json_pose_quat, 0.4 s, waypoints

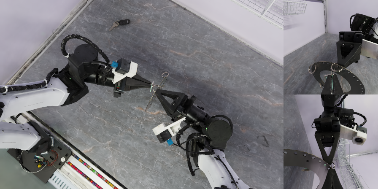R 338 63 179, -3 99 12, 13 -11 99, 2. L 339 113 178, 45 -89 -13, -89 -45 0, 2. Camera 169 7 769, 22 16 -96, 58 -81 0
{"right": {"position": [0.338, 0.063, 0.179], "rotation": [0.058, -0.030, -0.664, -0.745], "gripper": 0.002}, "left": {"position": [0.339, 0.113, 0.178], "rotation": [0.346, 0.639, -0.394, 0.564], "gripper": 0.002}}

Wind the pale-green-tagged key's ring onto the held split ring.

{"right": {"position": [0.339, 0.063, 0.176], "rotation": [0.063, -0.039, -0.667, -0.741], "gripper": 0.000}, "left": {"position": [0.336, 0.113, 0.200], "rotation": [0.333, 0.613, -0.399, 0.595], "gripper": 0.000}}
